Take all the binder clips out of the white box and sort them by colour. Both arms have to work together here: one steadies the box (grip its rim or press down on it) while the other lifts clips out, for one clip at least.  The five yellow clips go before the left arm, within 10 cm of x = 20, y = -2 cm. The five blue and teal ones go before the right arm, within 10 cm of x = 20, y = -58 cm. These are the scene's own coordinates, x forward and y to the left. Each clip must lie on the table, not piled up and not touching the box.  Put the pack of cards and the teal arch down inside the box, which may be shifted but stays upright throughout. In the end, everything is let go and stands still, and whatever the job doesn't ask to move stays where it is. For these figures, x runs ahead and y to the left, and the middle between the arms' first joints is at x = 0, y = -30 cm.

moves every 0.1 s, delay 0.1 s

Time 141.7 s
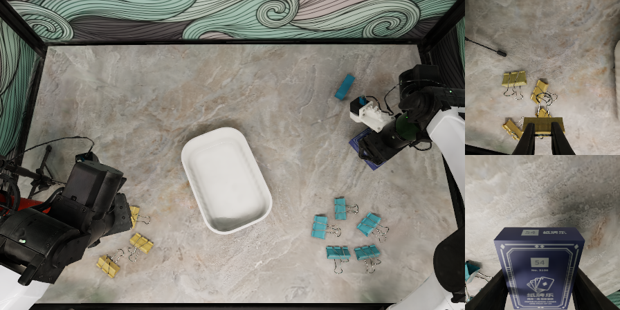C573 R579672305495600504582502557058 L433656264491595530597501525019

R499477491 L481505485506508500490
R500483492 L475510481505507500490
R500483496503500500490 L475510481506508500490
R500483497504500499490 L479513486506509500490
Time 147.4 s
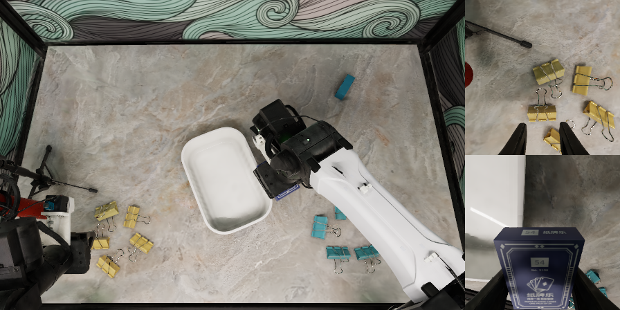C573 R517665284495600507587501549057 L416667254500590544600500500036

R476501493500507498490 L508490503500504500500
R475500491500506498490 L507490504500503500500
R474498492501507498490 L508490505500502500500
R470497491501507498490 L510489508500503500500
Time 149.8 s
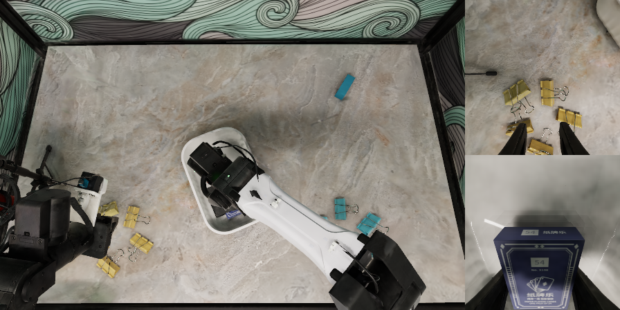C573 R494685276496600506592501539058 L430662262511591540597498477036

R503506500 L500493504
R504506500 L500493504
R505506500 L499493504
R505505499 L499495503
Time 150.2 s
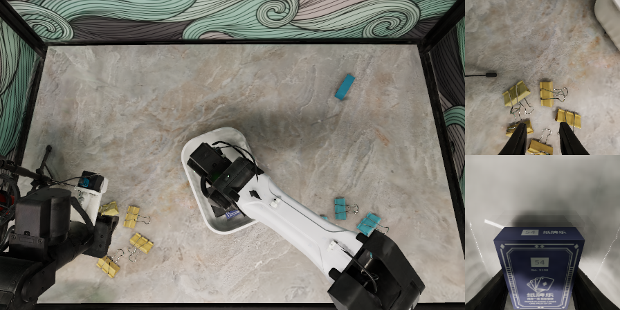C573 R494686276496600507592501539058 L430661262511591541597498477036

R504504500 L499498501
R502502500
hold
hold
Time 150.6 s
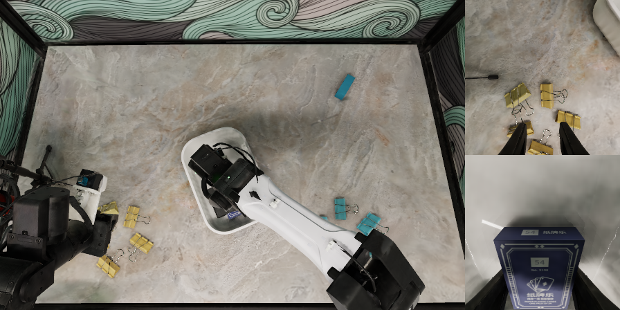C573 R495686276498600507592499539058 L430660263511590542597499477036

hold
hold
R500501500500500500517
R500501500500500500517
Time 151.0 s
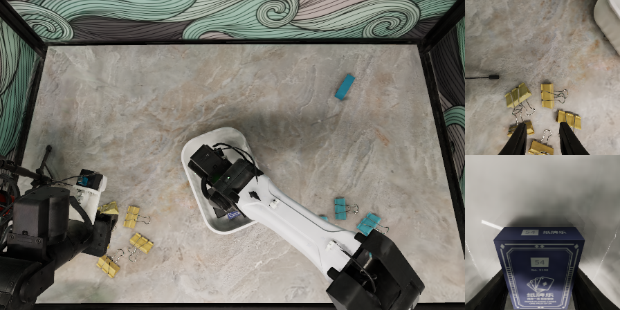C573 R495687276498600508592499539058 L430660263511590542597499477036

R500500500500499500515
hold
hold
hold
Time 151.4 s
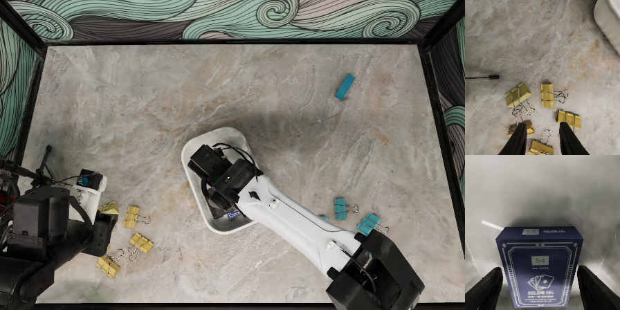C573 R495687276498600508592499539073 L430660263511590542597499477036

R501485499
R501469499
R501448502500501500500
R501429505502502501500
R514440513503504501500
R530457519503506500500
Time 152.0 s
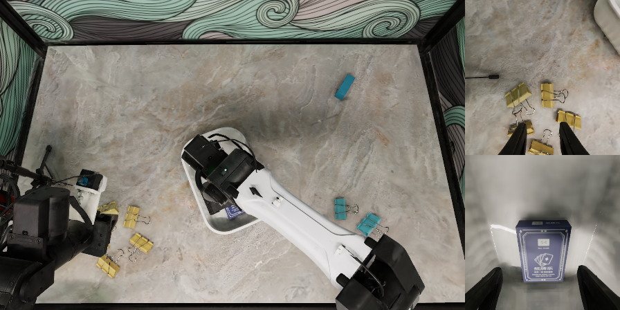C573 R492673279497600509592500539073 L430660263511590541597499477036

R541472523502508498500
R534479521502506499500
R530480523504505500500
R527480525506504502500
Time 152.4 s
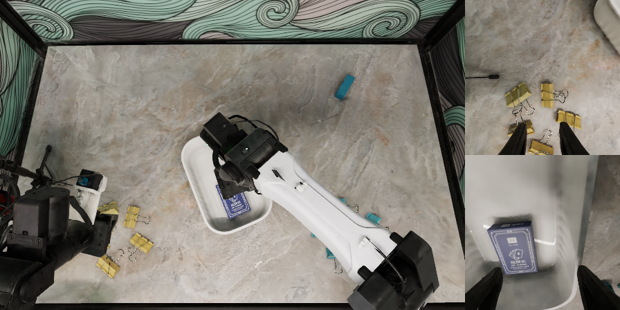C573 R504671286501600508596496529073 L430660263511590541597499477036

R530481529507505502500
R525481525506504502500
R528482527507504502500
R527482528507504502500
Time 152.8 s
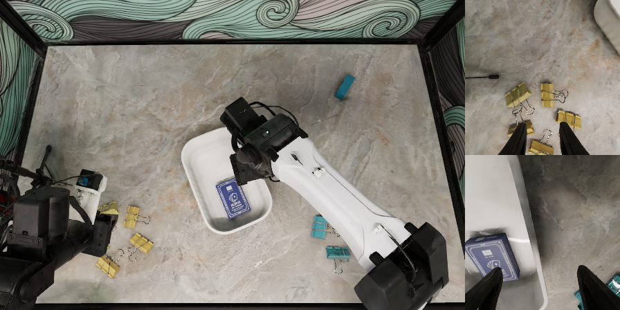C573 R513671293503599510597495523073 L430660263511590541597499477036

R530483533508504502500
R524483526507503502500
R525483529507504502500
R525484531508504502500
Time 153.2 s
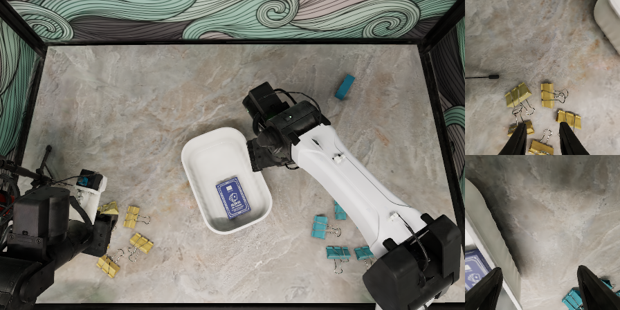C573 R522671299504599512598494517073 L430660263511590541597499477036

R529485537508505502500
R521487530507503502500
R524489531507504501500
R525494532506505500500
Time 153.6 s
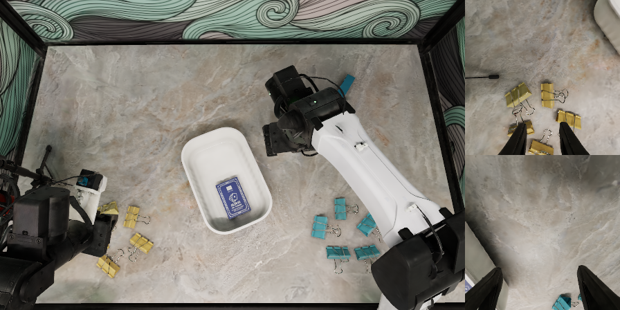C573 R530668307503599517599495510073 L430660263511590541597499477036

R525495532506505500500
R528495536507507500500
R533494537507508500500
R527493533507506500500
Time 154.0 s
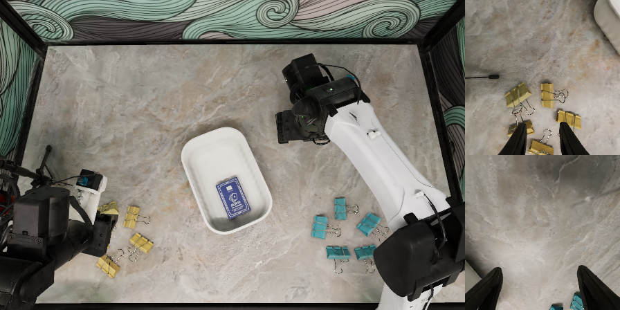C573 R538669316505598519600494503073 L430660263511590541597499477036

R527493534507507500500
R528494534507508500500
R521493528506506500500
R525494527507508500500
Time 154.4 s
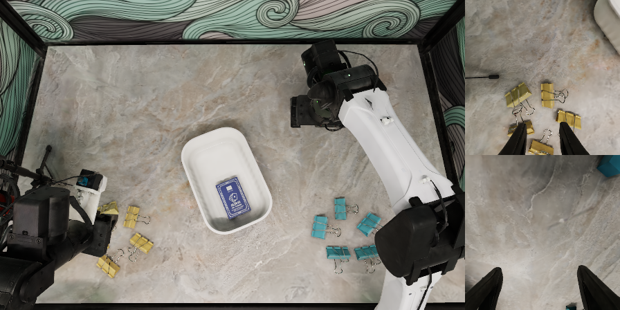C573 R546670324507597523600494495073 L430660263511590541597499477036

R527494528507509500500
R529493533508511500500
R531493536509513500500
R531494533509514500500
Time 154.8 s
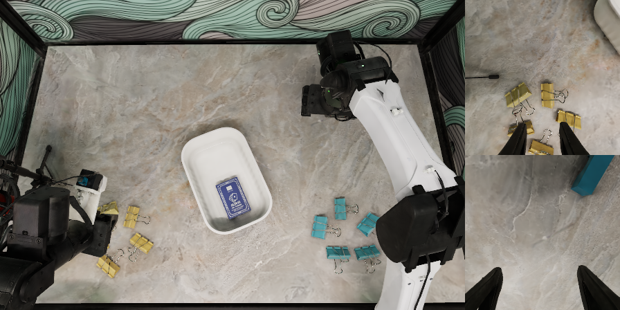C573 R553670332510596527599494486073 L430660263511590541597499477036

R528494530509514500500
R526493528509514500500
R525492528509514499500
R525492527509514499500
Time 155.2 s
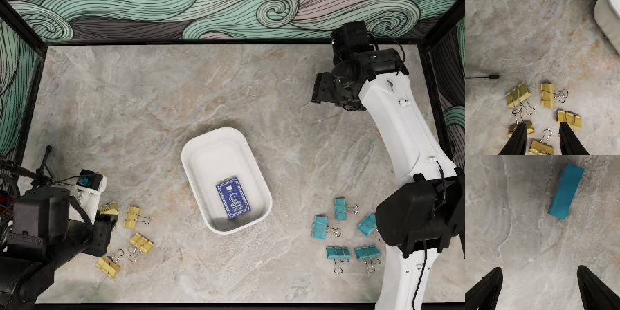C573 R560670339514594531596494474073 L430660263511590541597499477036

R525493525509515499500
R525494521508515500500
R523495519507515500500
R518494515506511500500
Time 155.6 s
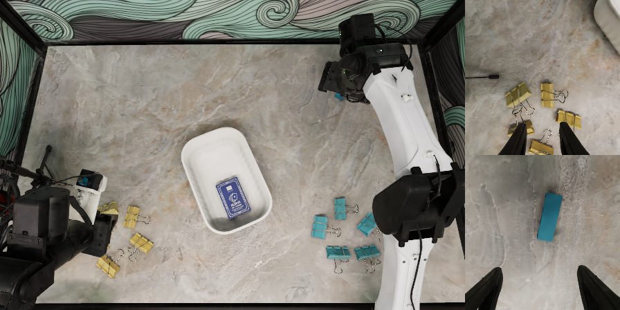C573 R566670345519592535592495462073 L430660263511590541597499477036

R516494512506511499500
R515495509505510499500
R515494511505510499500
R514494510505508500500
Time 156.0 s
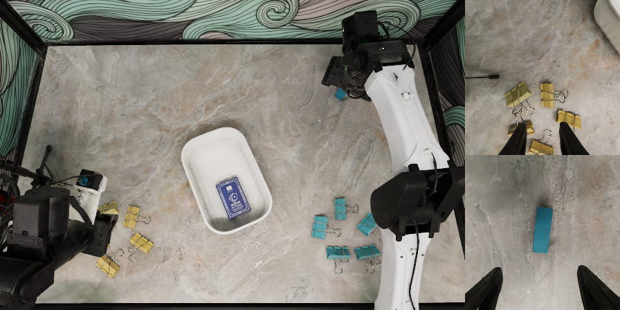C573 R568670348522590536589496455073 L430660263511590541597499477036

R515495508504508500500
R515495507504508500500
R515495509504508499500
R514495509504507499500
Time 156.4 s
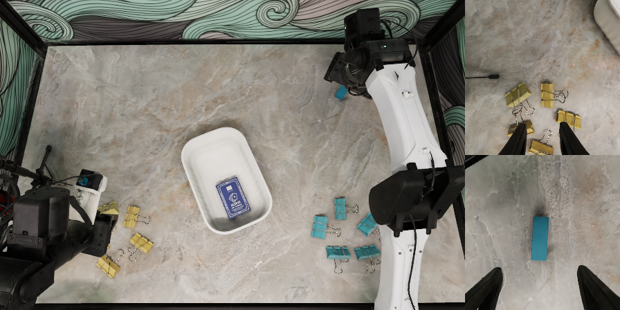C573 R570670350524590537587498450073 L430660263511590541597499477036

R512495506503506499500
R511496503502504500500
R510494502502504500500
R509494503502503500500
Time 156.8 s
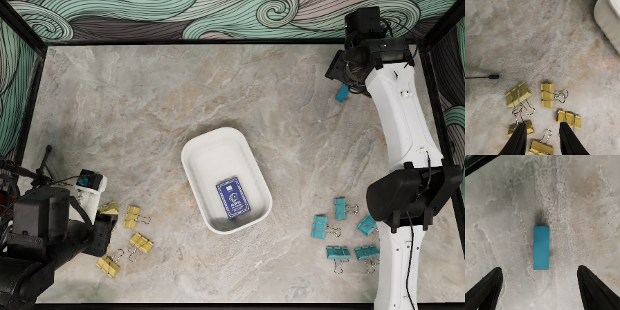C573 R571670351525589537585498448073 L430660263511590541597499477036

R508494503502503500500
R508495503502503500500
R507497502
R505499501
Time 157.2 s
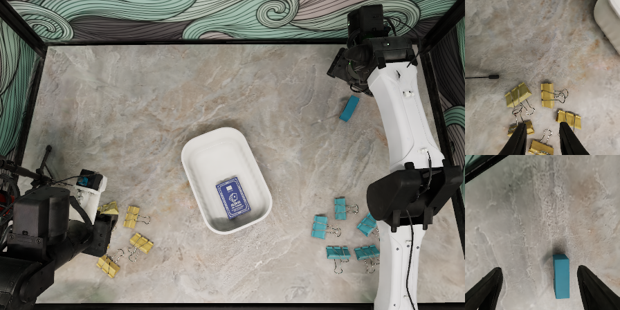C573 R573669351526589538584499446073 L430660263511590541597499477036

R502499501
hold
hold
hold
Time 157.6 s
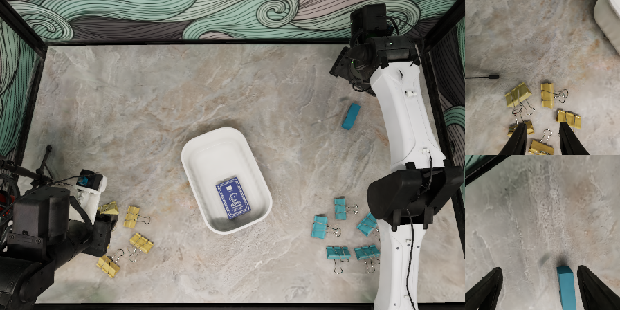C573 R574669352526589538584498445073 L430660263511590541597499477036

R499502489499498501470
R500504479497497502470
R500504471496495503483
R499485479502494505500
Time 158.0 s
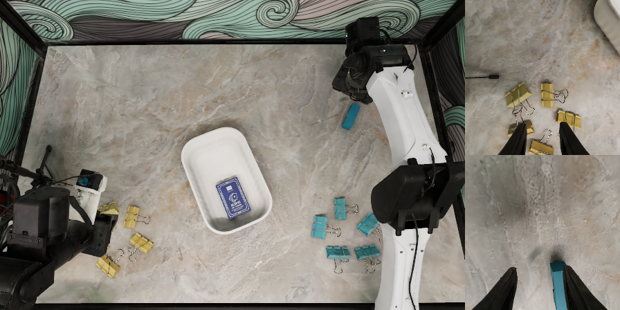C573 R574680343527593526584491446044 L430660263511590541597499477036

R498476487506493506500
R497478488505493506500
R496487488503492507500
R495494486500492507500
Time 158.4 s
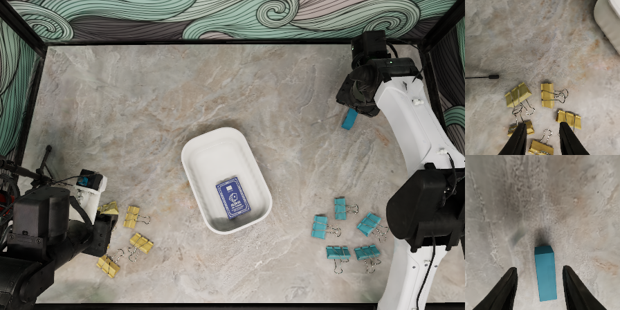C573 R575679336523594526586493449043 L430660263511590541597499477036

R495498487500492507500
R495498490500492506500
R495497494503493505500
R495496498505495504500
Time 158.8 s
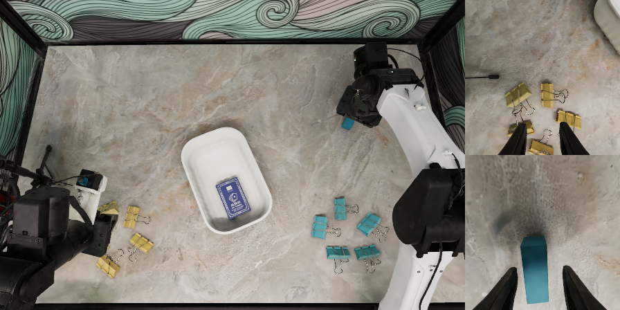C573 R576685331518596521588494452043 L430660263511590541597499477036

R495491500505496504500
R495489504506496503500
R496488505506496503500
R496491503506497503500
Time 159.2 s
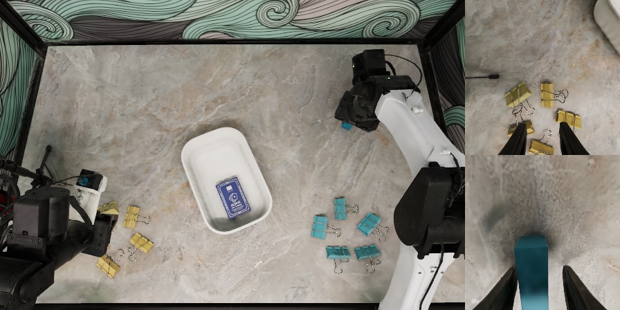C573 R575688331517596522588495453043 L430660263511590541597499477036

R496490502505497503500
R496491502504497503500
R496494501504497503500
R496497500503497503500
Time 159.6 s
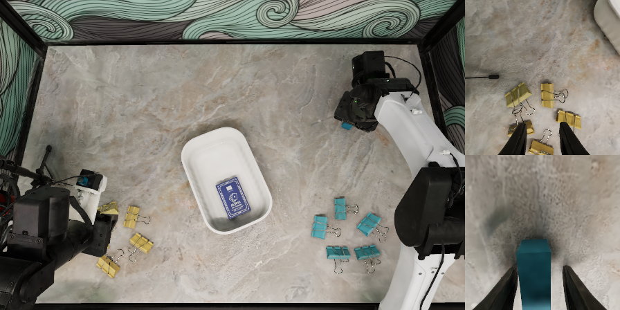C573 R575688332517596524588496453043 L430660263511590541597499477036

R497497500502497503500
R497497499502497503500
R497497498501497502500
R497497497501497502500
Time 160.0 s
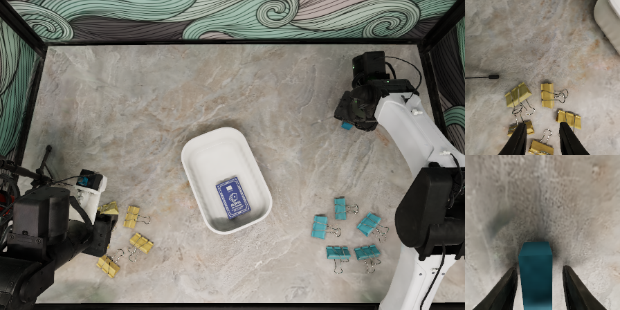C573 R575688332517595525588497453043 L430660263511590541597499477036

R497497497500497502500
R497497497500497502500
R496497496500497502500
R497497496
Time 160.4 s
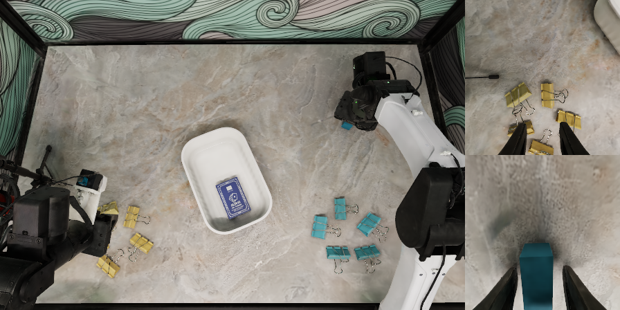C573 R575688332516595526589498454043 L430660263511590541597499477036

R497497496
R498497498
R499497499
R499497499
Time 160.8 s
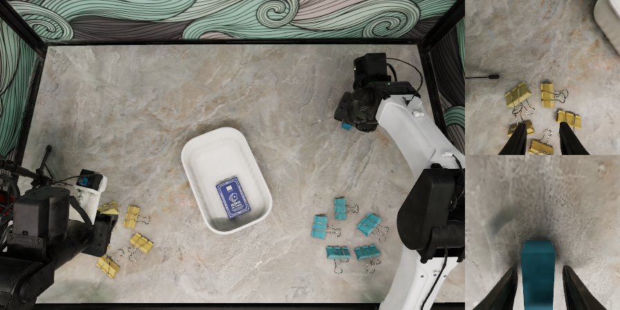C573 R574689332515595526590498456043 L430660263511590541597499477036

R500497499
R500497500
R500497501
R500497501
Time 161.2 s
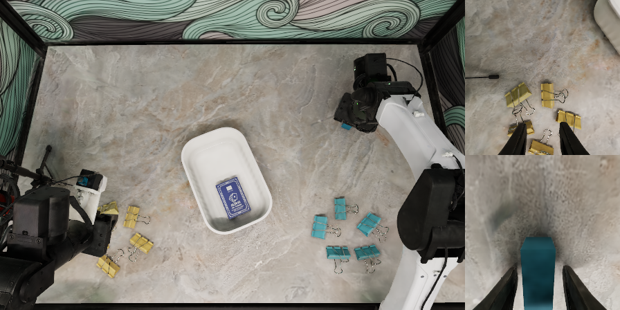C573 R574689331514596525590498456043 L430660263511590541597499477036

R501497502
R501497502
R501497503
R500497503
R500497503
R501497503
R501497503
R501497503
R500498502
R500497502
R501498502501501500460
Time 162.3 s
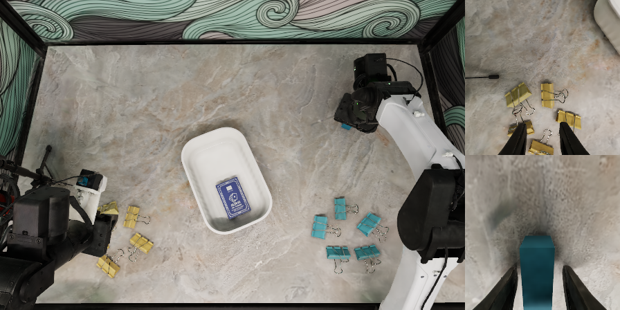C573 R574688331514596525590498456043 L430660263511590541597499477036

R501499502501501500460
R501500502501500500479
R500500502501500500479
R500500502501500500479
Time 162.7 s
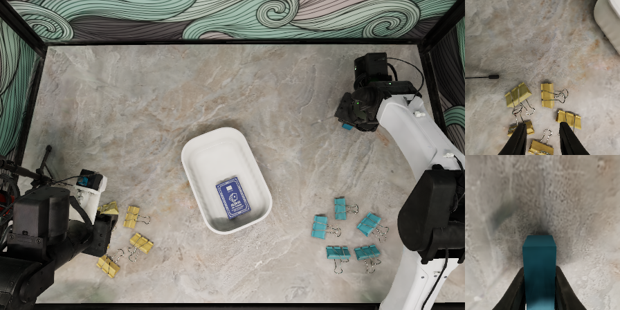C573 R574688331514596525590499456022 L430660263511590541597499477036

R500490501
R500479501
R500462500
R500449498
